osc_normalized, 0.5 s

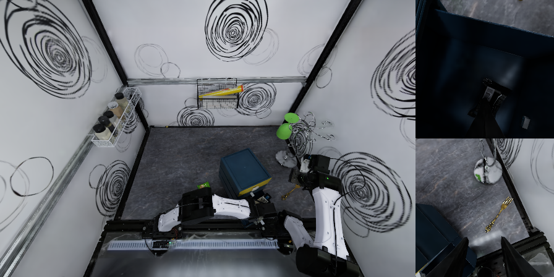R 189 -381 202, 46 -19 -87, -38 -92 0, 55. L 84 -180 32, 31 -31 -90, -78 -62 -5, 0. Camera -129 73 893, 65 -1 -76, -1 -100 0

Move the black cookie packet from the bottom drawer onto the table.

[0.000, 0.000, 0.000, 0.000, 0.000, 0.000, -0.19, -0.006, 0.007, 0.122, 0.000, 0.000, 0.000, 1.00]
